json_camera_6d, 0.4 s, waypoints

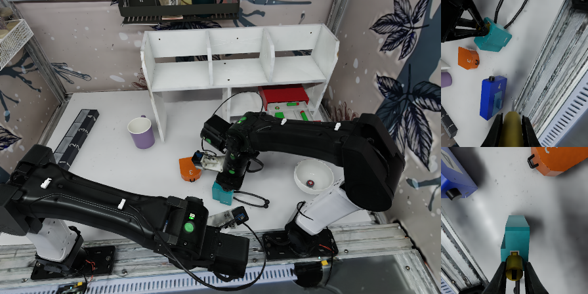R 21 112 724, -14 61 78, 30 -72 62, 18. L -51 195 590, 3 15 99, 42 90 -15, 19. Camera 712, -1 -65 -76
{"right": {"position": [0.021, 0.112, 0.724], "rotation": [-0.943, -0.323, 0.081, 0.301, -0.723, 0.622], "gripper": 0.018}, "left": {"position": [-0.051, 0.195, 0.590], "rotation": [0.907, -0.420, 0.037, 0.421, 0.895, -0.145], "gripper": 0.019}}

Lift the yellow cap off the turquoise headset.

{"right": {"position": [0.024, 0.082, 0.711], "rotation": [-0.943, -0.328, 0.064, 0.293, -0.722, 0.627], "gripper": 0.012}, "left": {"position": [-0.051, 0.195, 0.590], "rotation": [0.907, -0.420, 0.037, 0.421, 0.895, -0.145], "gripper": 0.000}}
